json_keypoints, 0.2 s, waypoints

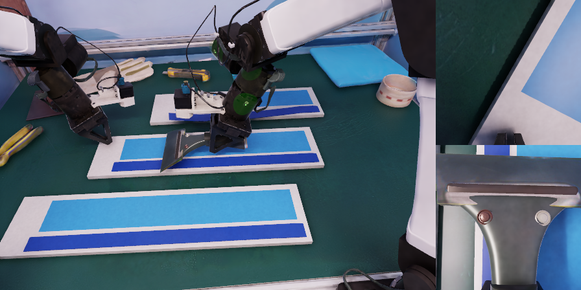R 312 -42 53, -4 47 -88, 100 -3 -6, 28. L 378 206 25, 0 -29 -96, -86 -48 15, 7. Camera -98 -37 462, 70 -2 -71, -6 -100 -3
{"right": {"points": [317.1, -97.8, 159.0, 288.2, -41.0, 54.5, 336.5, -42.4, 51.6]}, "left": {"points": [377.9, 240.8, 139.6, 366.2, 199.1, 26.8, 389.6, 212.0, 22.9]}}

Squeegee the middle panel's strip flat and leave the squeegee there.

{"right": {"points": [317.5, -99.2, 164.5, 296.8, -40.3, 59.9, 338.7, -41.5, 59.3]}, "left": {"points": [375.3, 243.7, 131.1, 360.9, 207.2, 16.9, 383.8, 220.1, 13.0]}}
